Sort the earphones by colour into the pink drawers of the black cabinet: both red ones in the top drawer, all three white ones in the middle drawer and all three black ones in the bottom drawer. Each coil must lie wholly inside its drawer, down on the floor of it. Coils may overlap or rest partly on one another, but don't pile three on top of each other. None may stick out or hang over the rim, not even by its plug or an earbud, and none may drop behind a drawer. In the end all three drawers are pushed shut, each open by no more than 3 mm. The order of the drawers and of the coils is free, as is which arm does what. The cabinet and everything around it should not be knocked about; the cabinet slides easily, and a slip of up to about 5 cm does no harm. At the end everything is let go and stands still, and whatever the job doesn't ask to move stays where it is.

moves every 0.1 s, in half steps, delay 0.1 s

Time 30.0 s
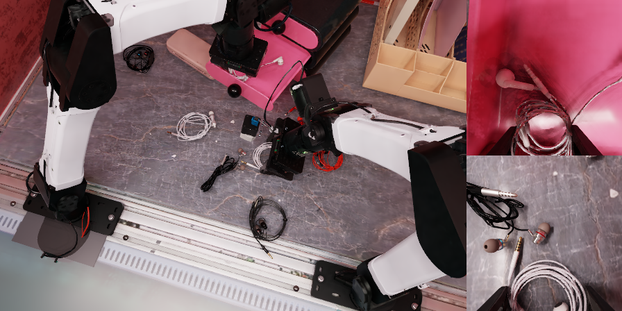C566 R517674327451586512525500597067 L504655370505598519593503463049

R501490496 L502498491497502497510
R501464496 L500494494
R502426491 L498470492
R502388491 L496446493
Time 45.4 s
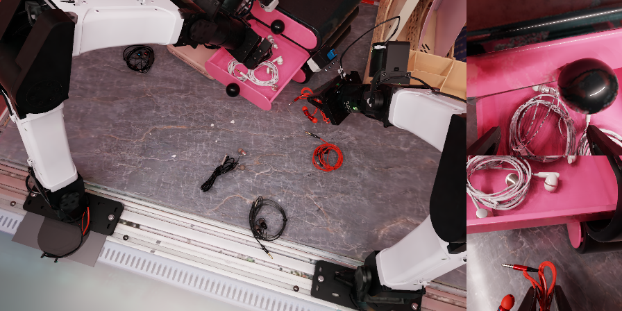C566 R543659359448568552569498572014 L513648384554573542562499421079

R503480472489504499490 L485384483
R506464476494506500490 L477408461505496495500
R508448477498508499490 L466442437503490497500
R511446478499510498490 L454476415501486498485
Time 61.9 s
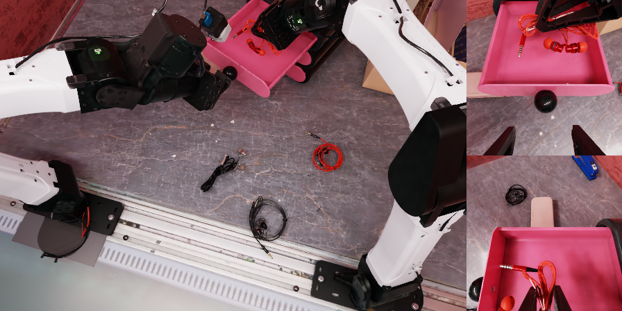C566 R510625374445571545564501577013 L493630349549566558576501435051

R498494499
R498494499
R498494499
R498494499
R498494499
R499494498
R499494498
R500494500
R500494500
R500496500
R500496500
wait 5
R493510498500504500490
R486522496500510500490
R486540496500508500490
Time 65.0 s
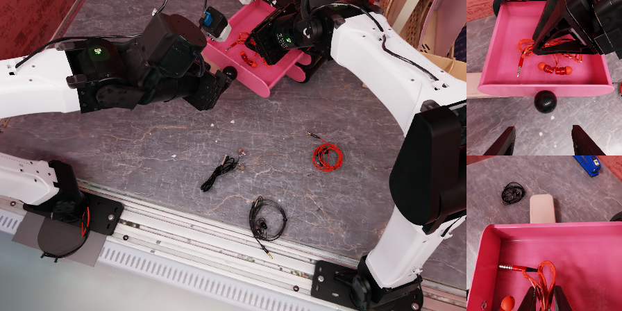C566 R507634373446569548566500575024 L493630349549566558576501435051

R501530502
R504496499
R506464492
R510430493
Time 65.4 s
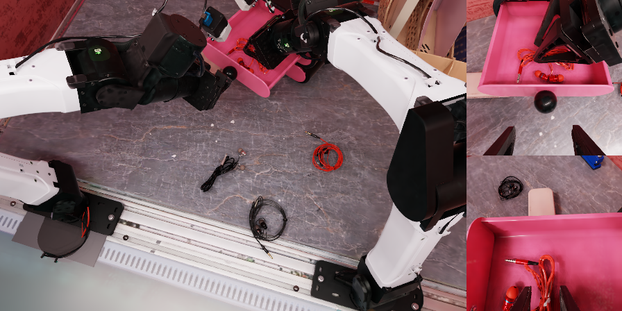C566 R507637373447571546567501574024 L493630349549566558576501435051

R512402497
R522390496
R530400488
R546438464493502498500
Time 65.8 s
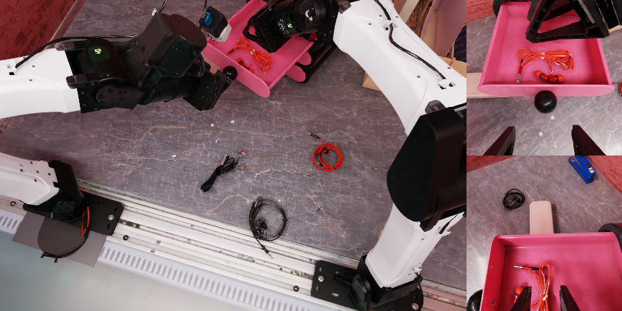C566 R508623374446569549567500574024 L493630349549566558576501435051

R558464447491504496500
R561480429493506496540
R563482420495506497540
R561486421499506496540
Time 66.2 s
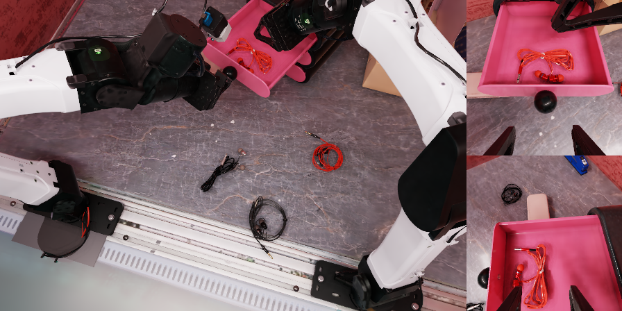C566 R516622367450573547570503571063 L493630349549566558576501435051

R561490427499508496527
R559500430499508496518
R558504432501508496505
R558510434501508496500
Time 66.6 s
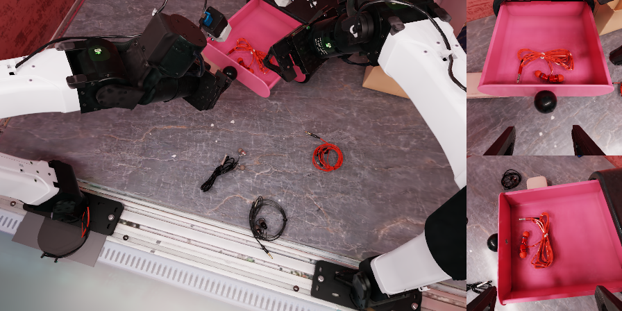C566 R524625356453575547574504567089 L493630349549566558576501435051

R558510438505508496500
R555512445505508496500
R552514448507508496500
R551518453507508496500
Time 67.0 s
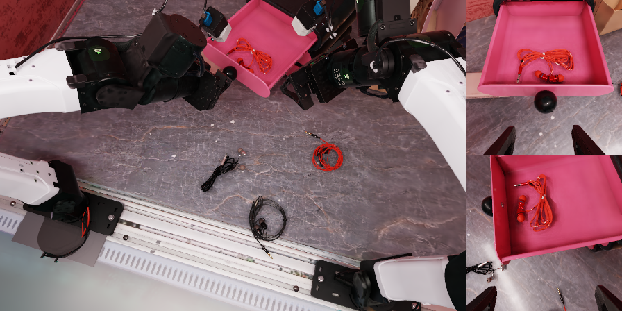C566 R532630346457577547578505562089 L493630349549566558576501435051

R549524453507508496500
R550528455505508495500
R548530457505506495500
R547534460505506495500
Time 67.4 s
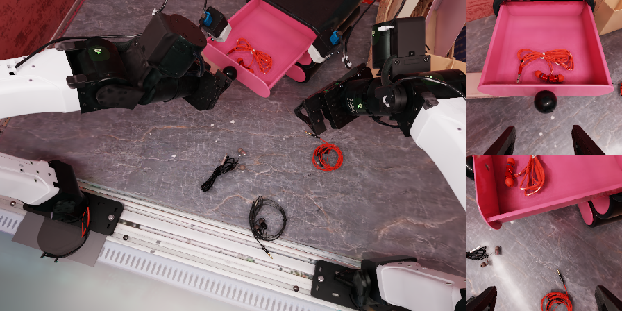C566 R540638338461579548581505558089 L493630349549566558576501435051

R548538462507506494500
R544542463507506494500
R540544466507506494500
R528524482507502496500
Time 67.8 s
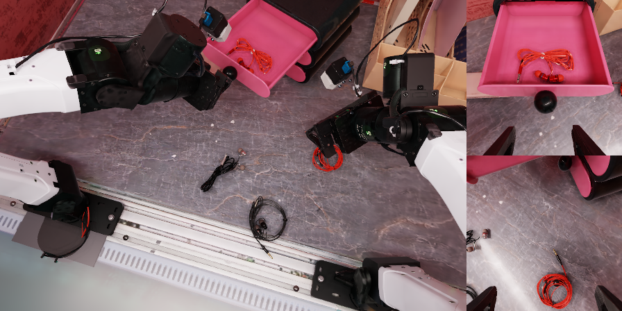C566 R546648331465580549585504553089 L493630349549566558576501435051

R523520487507502496500
R521518492509502495500
R521524486507502496500
R517516487507502496500
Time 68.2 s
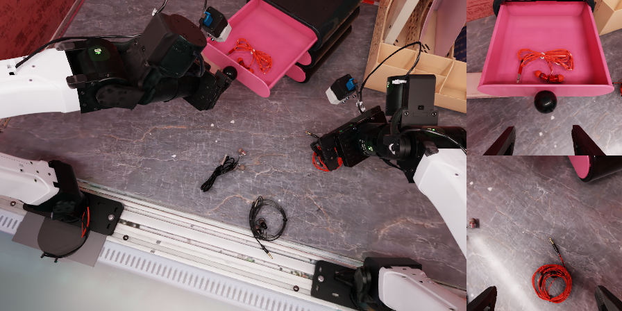C566 R549654328467581549586504551089 L493630349549566558576501435051

R513508496508500498500
R509506502510498497500
R507508502508498498500
R504510501506498498500
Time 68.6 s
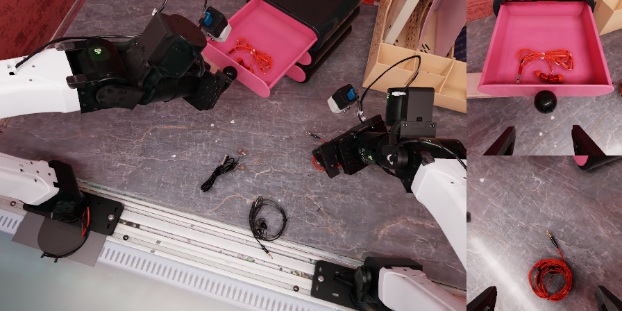C566 R550657327468581550587503550089 L493630349549566558576501435051

R505510503506498498500
R503510503
R504514501
R504510501
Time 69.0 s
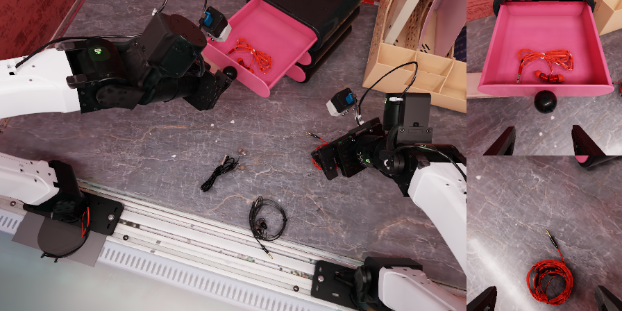C566 R551659328468580551587502550089 L493630349549566558576501435051

R504504501
hold
R504496499
R503498497
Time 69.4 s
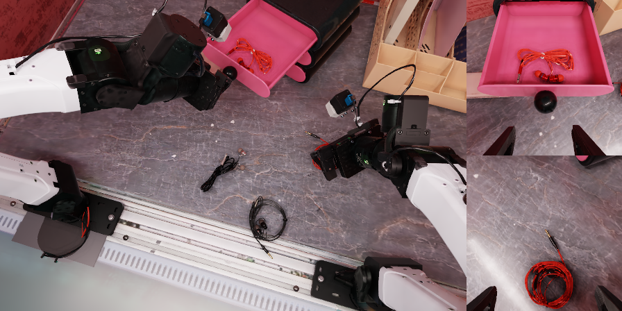C566 R551660328469580552587502550089 L493630349549566558576501435051

R503498497
hold
hold
R498496499
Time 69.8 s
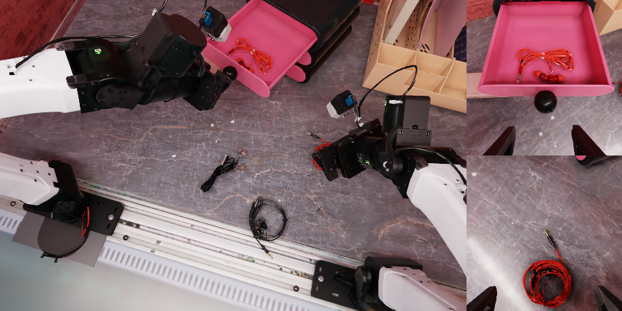C566 R551660328469580552586501550089 L493630349549566558576501435051

R498498499
R497498497
hold
hold
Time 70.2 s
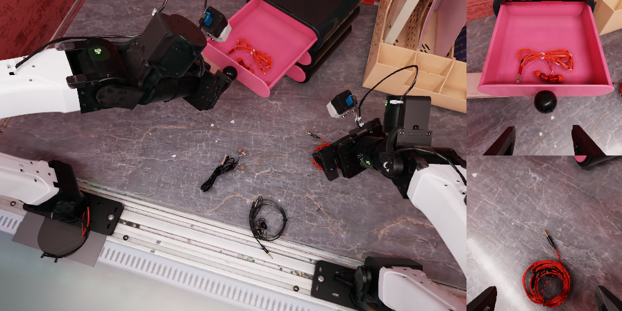C566 R551660328469579552586500551089 L493630349549566558576501435051

hold
R497502497
R497502497
hold
hold
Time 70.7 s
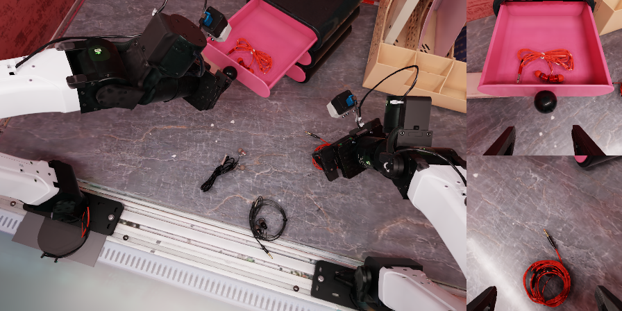C566 R551660328469579552586501551089 L493630349549566558576501435051

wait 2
R501522502500504500500
R501542502500510500500
R501554504500510500500
R504550513504508499500
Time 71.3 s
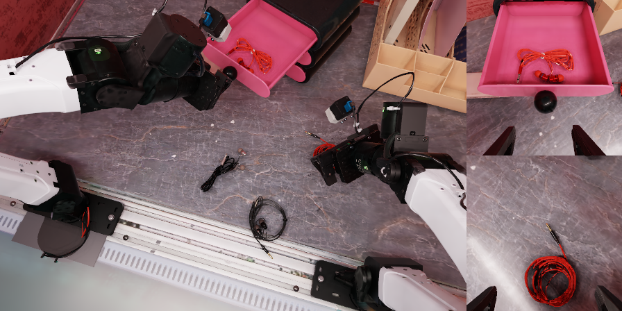C566 R551666325469581550587503549089 L493630349549566558576501435051

R506536523508506498500
R507526525510506497500
R505520526510504497500
R506516523510504497500
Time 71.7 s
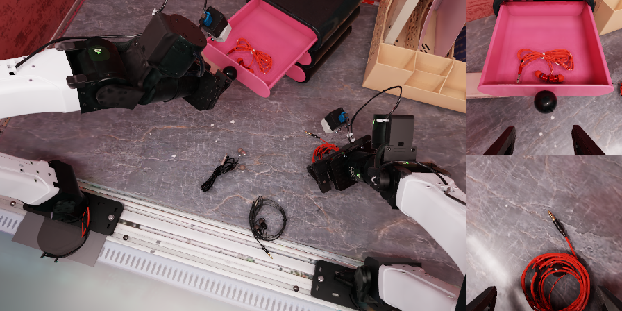C566 R551672325469581550587504548089 L493630349549566558576501435052

R506516521507504496500
R505516517507504496500
R506514513505504496500
R504516507
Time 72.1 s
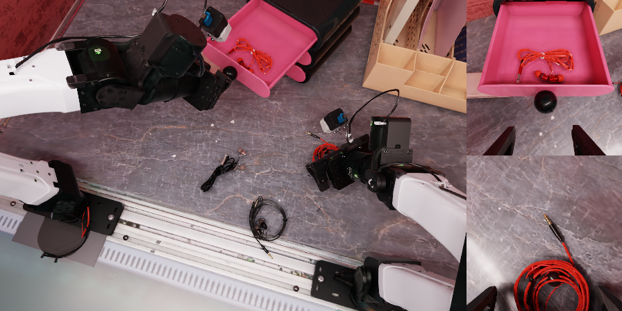C566 R551674327469579553587502549089 L493630349549566558576501435051

R505514503499504496460
R504514501497504497460
R503516497495504497476
R503514497496504499482
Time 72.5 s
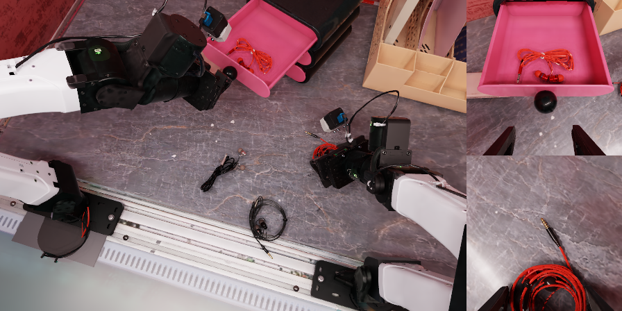C566 R551674328469578555588501548066 L493630349549566558576501435052

R505514495495502497483
R504514493495502497483
R506490490495502497490
R506466490495502497490
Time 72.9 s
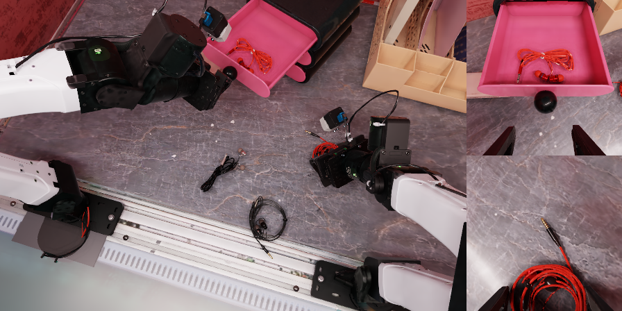C566 R551674328469578555588501548066 L493630349549566558576501435052

R504428486495502497490
R505390495
R501366512
R497368518
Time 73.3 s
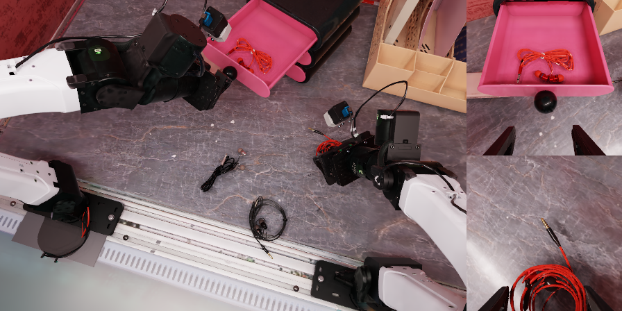C566 R551660328470578555588500548066 L493630349549566558576501435052

R491380519493500498490
R485384521491500498490
R478386527492500500490
R476390534492502500490
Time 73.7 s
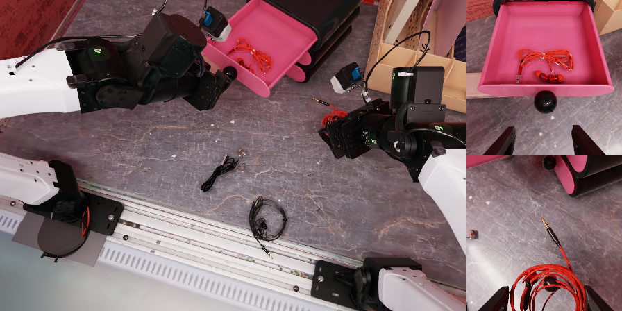C566 R548641334470578555587500549066 L493630349549566558576501435052

R470396542494502500490
R466398549
R464414549
R466426549
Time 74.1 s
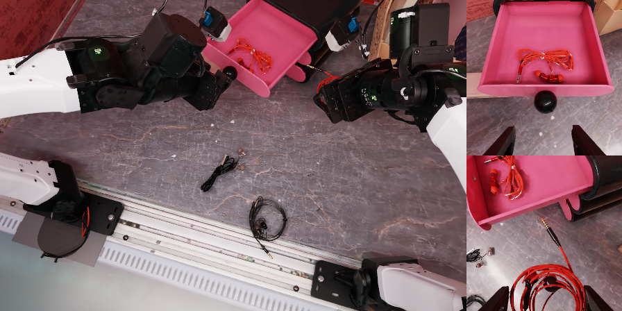C566 R542625343468579553586501550066 L493630349549566558576501435052

R464442551
R464446556
R461452561501504498490
R460456565
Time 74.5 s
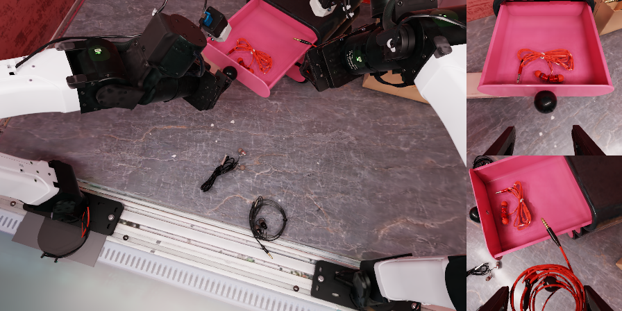C566 R535619351469580551586502550066 L493630349549566558576501435052

R457464568
R455468571
R455476571504502501490
R456480572
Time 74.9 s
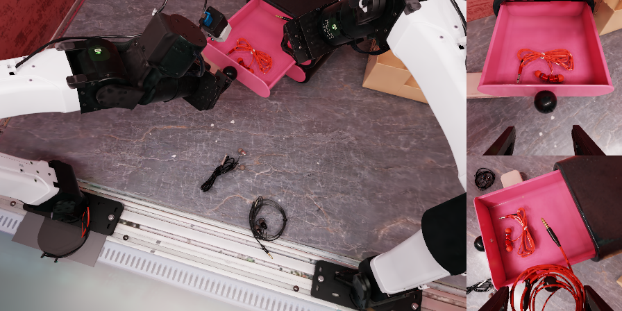C566 R526617362469581550586501551066 L493630349549566558576501435052

R458488574
R456492574
R471492552
R476492548
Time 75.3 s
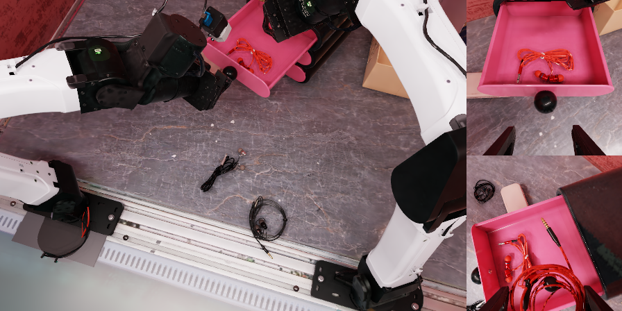C566 R519619373469581550586502551066 L493630349549566558576501435052

R481490543
R478488550506502500490
R482492538
R492500525
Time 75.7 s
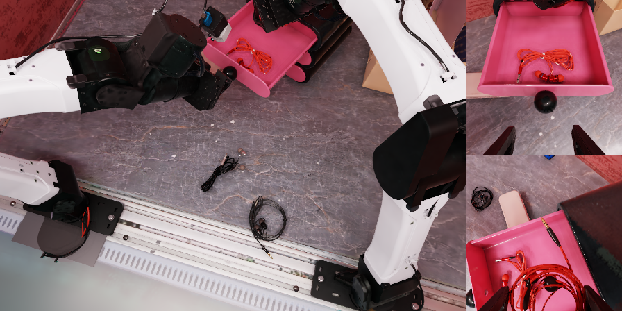C566 R516620379469581550586502551066 L493630349549566558576501435052

R500504515
R503504512506502500490
R504508513506502500490
R502502516509502502490
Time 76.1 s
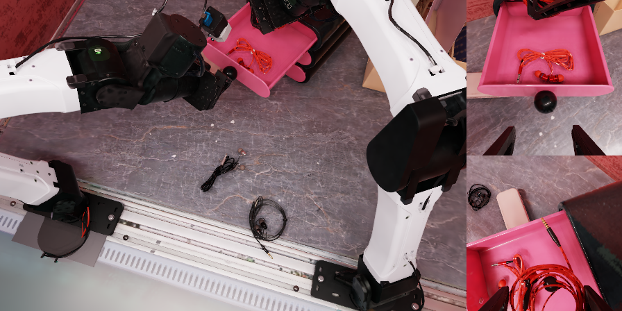C566 R516625378470583547586502551066 L493630349549566558576501435052

R503490518513502503490
R503488520513502503490
R503480518513502503490
R503468518516502504490
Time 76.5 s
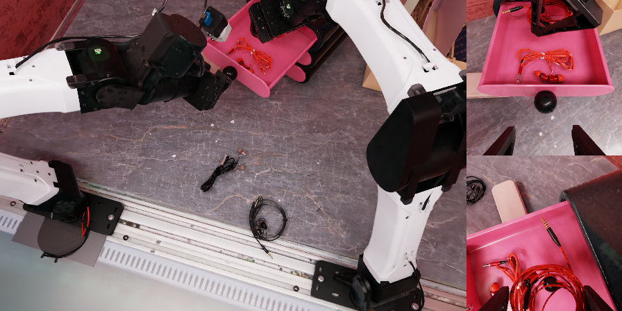C566 R516629379470584546586503551066 L493630349549566558576501435052

R502466516515502502490
R504466513513502503490
R504462513513502503490
R506462513513502503490
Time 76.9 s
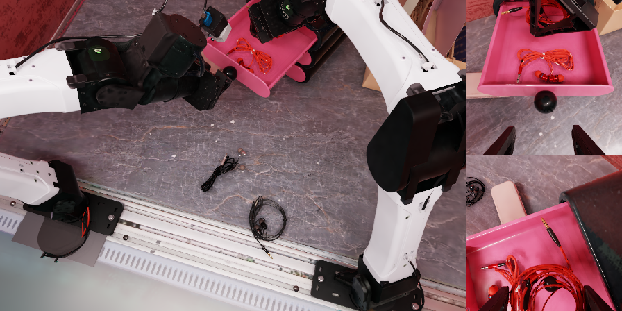C566 R516629379470583547586502551066 L493630349549566558576501435052

R503464512513502503490
R502466508511500503490
R499472504509500502490
R501486502
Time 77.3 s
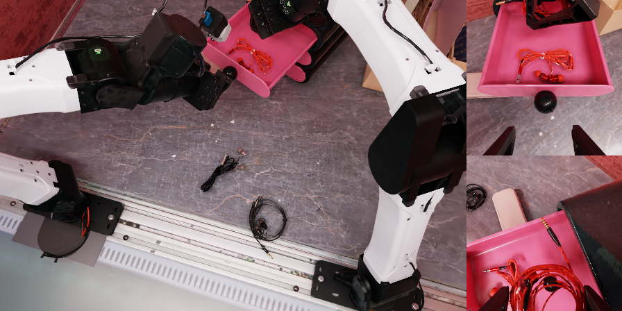C566 R516625380469580551586501551066 L493630349549566558576501435052

hold
hold
hold
R504514499500498500490
R510524497500496500490
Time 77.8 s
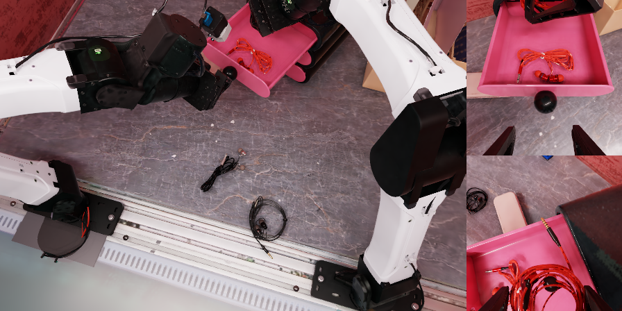C566 R516624381469580552586500551066 L493630349549566558576501435052

R509538495
R509546495
R501542498
R498538501
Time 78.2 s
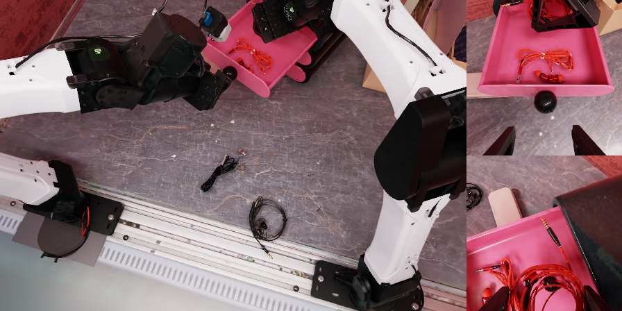C566 R518630380470580552586500550066 L493630349549566558576501435052

R496530501
R497526503
R496518501
R498514499
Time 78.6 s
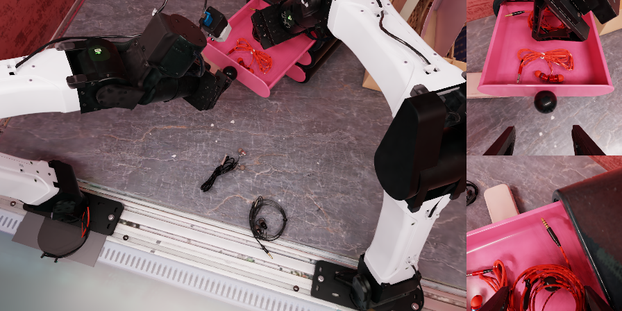C566 R517633381470579553586500550066 L493630349549566558576501435052

R498514494
R498516492496496501490
R500518492496496499514
R500514492496496499511
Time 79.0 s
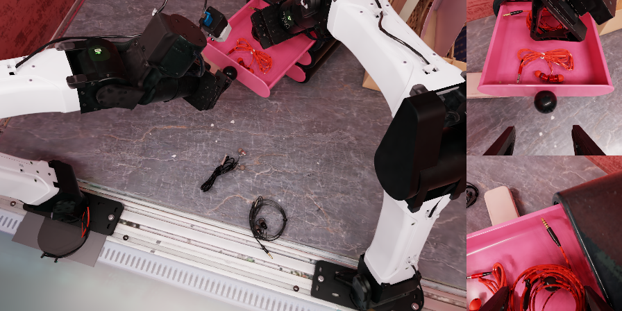C566 R517634381469579552586500551067 L493630349549566558576501435052

R501508496498498501509
R499506496
R502482493
R503454489
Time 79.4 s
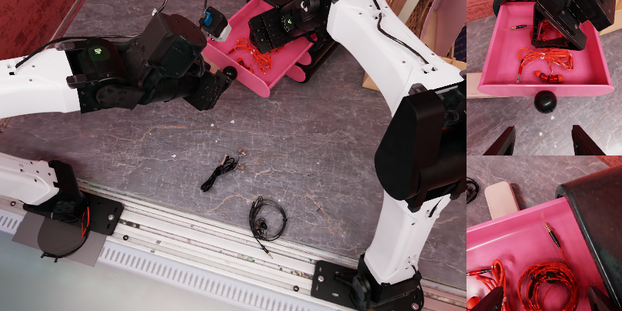C566 R517635381468580551585501552077 L493630349549566558576501435052

R504440491
R504432493
R502420493
R504416491
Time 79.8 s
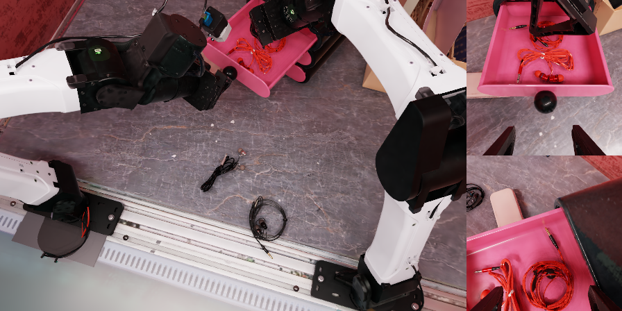C566 R517626381468578553585500552077 L493630349549566558576501435052

R510446462495502497500
R517498435489504497500
R524550406482506495514
R523542404486508496514
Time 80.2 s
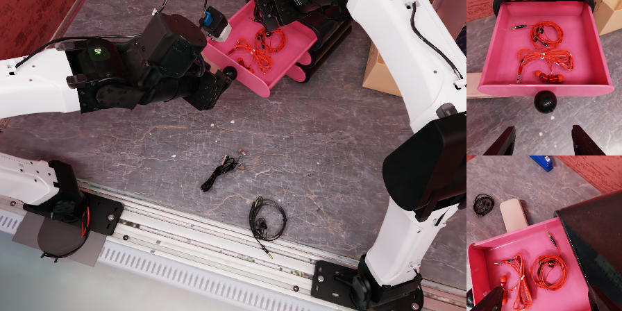C566 R520620373468579552585501552082 L493630349549566558576501435052

R518518416498510499508
R515504425504512501500
R511506426506512500500
R511512428504514501500
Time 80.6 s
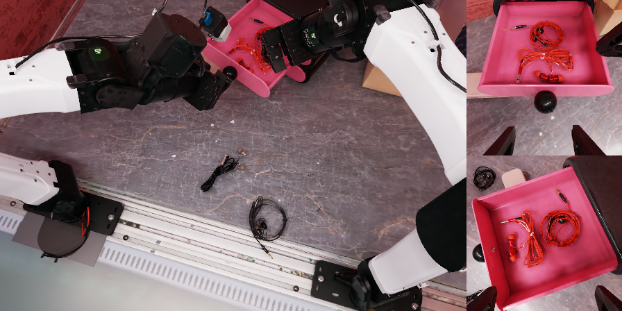C566 R524623357470581551587501550089 L493630349549566558576501435052

R511516428502514499500
R513516428502514499500
R513518426502514499500
R515518425502516499500
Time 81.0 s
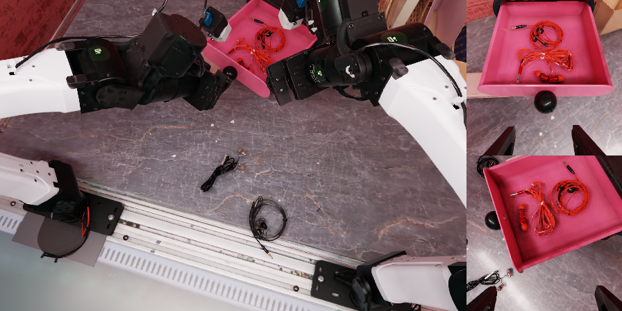C566 R526625343472580553588500547089 L493630349549566558576501435052

R513520426500516500500
R513520426500516500500
R513524426499516498500
R512526424499516498500
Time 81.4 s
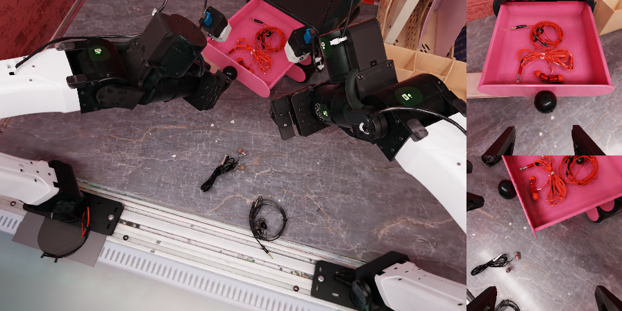C566 R527627329472579555589501545089 L493630349549566558576501435052

R512530422497518497500
R513534420495520497500
R513540420495520495500
R515544419494522493500
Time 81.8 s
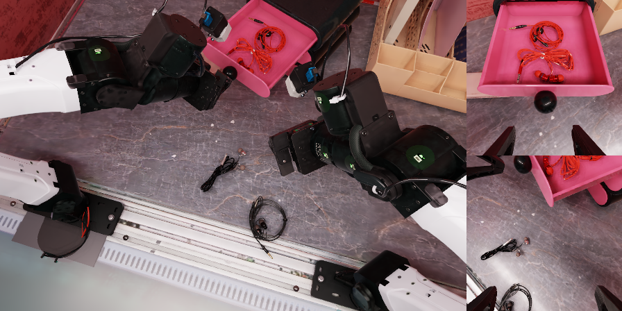C566 R526630315471577557590502543089 L493630349549566558576501435052

R512548424494524493500
R513550426494526493500
R508556433496528493500
R506560440498528492500
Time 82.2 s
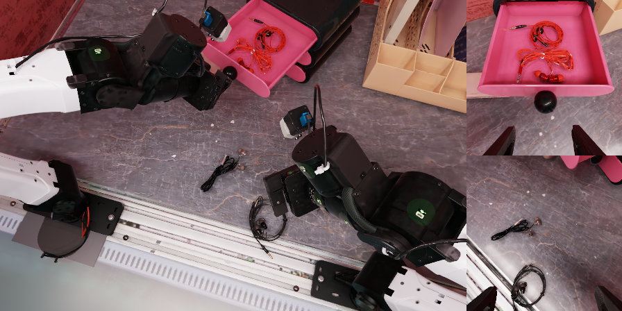C566 R523637301472579555590502543089 L493630349549566558576501435052

R499564452500530492500
R497566466502532493500
R503546487505530495500
R498542499505528495500
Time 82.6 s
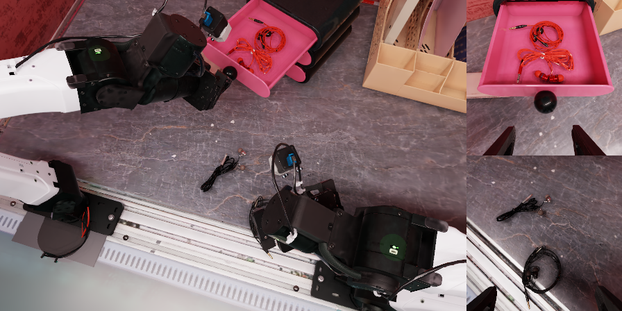C566 R520647291477581554592501539089 L493630349549566558576501435052

R491534505508524500500
R485534504508520500500
R487530504508516500500
R494524510508514500500
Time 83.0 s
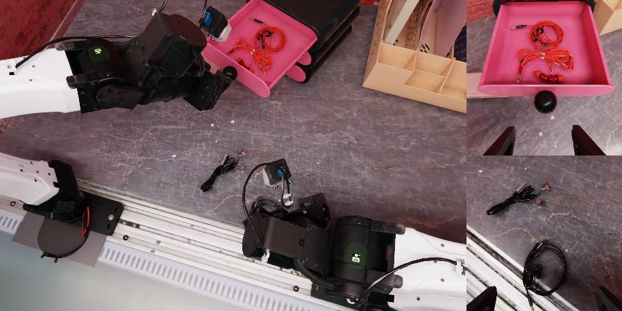C566 R518653290481582555595500532089 L493630349549566558576501435052

R501522510510512499500
R505522511510510497500
R505522511509508495500
R505518511509506495500
